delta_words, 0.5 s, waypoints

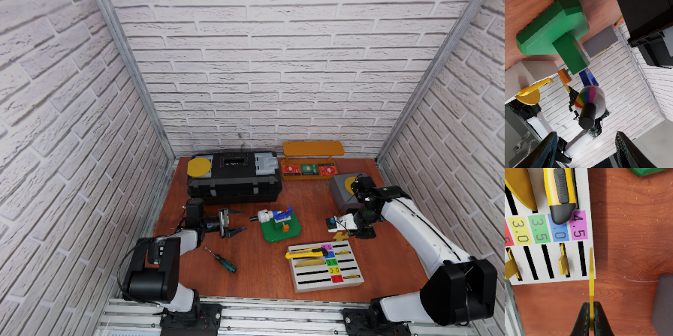R 342 747 330, -8 100 1, -2 -1 100, 3. L -51 753 386, 96 17 22, -9 -54 84, 55. Camera 894, -1 76 65, 100 2 0

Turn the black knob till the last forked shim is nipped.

R left 51 up 42 away 24 tipaway 7 cw 25 tipleft 8 close 3 L right 0 tipaway 0 open 1
